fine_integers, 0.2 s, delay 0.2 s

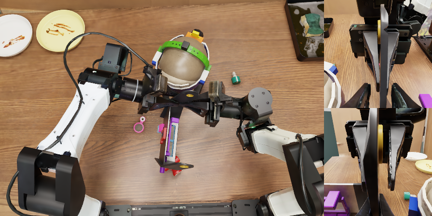R 286 -15 203, 14 99 4, 99 -14 -3, 5. L 292 11 219, -14 -95 -29, -99 14 3, 23. Camera 36 34 888, 33 1 -94, -3 -100 -3
28569,-1535,20345,-12922,-10881,-13158,510,29185,1118,21941,13179,-14811,9431,2282

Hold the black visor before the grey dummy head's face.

28574,-1536,20344,-12883,-10905,-13153,0,29112,1147,21932,13221,-14812,9509,0
